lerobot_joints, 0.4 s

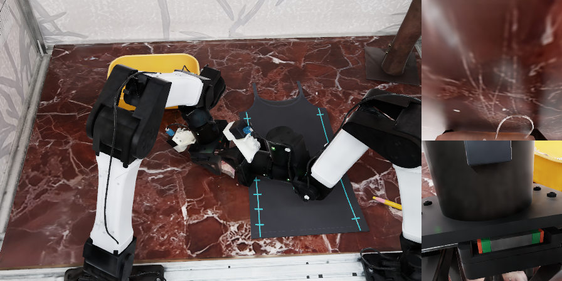R joints 51 116 37 57 -6 -2, 283 66 43, 51 78 -36, 83 -55 -1, 1. L joints -29 115 74 -47 22 -96, 290 72 14, -15 -35 -92, 92 -40 0, 60. Camera -315 130 883, 61 -3 -79, -5 -100 0
{"right_j1.pos": 50.8, "right_j2.pos": 115.6, "right_j3.pos": 36.9, "right_j4.pos": 57.2, "right_j5.pos": -5.8, "right_j6.pos": -1.8, "right_grip.pos": 1, "left_j1.pos": -28.6, "left_j2.pos": 114.7, "left_j3.pos": 74.2, "left_j4.pos": -46.6, "left_j5.pos": 22.3, "left_j6.pos": -96.5, "left_grip.pos": 64}

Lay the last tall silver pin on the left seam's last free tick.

{"right_j1.pos": 52.8, "right_j2.pos": 98.9, "right_j3.pos": 27.9, "right_j4.pos": 45.4, "right_j5.pos": -1.8, "right_j6.pos": 2.9, "right_grip.pos": 0, "left_j1.pos": -28.6, "left_j2.pos": 114.7, "left_j3.pos": 74.2, "left_j4.pos": -46.6, "left_j5.pos": 22.3, "left_j6.pos": -96.5, "left_grip.pos": 45}
